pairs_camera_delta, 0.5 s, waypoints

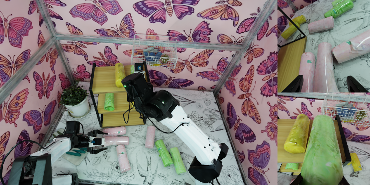R -5 -28 652, -11 -37 92, 99 -8 9, 40. L -183 267 814, 85 14 50, 2 95 -30, 70. Camera 882, 3 -67 -75

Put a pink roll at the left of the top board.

R: position x=-2 y=-6 z=+31 rotation rx=-0.5 ry=+0.2 rz=-0.4 grip=-17 | L: position x=+3 y=+11 z=+16 rotation rx=+0.2 ry=+0.0 rz=+0.3 grip=+1
